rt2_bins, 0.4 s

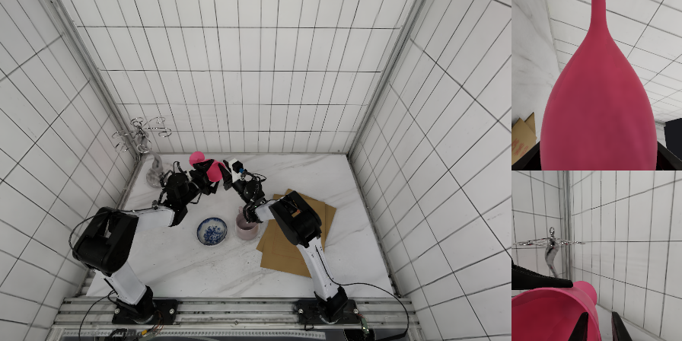R 477 70 217, 70 65 29, 68 -73 0, 21. L 456 103 208, 83 -56 -9, 24 20 95, 82. Camera -126 -59 899, 64 0 -77, 0 -100 0

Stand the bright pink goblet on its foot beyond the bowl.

0 127 129 128 128 128 128 255 127 128 127 128 129 127 142
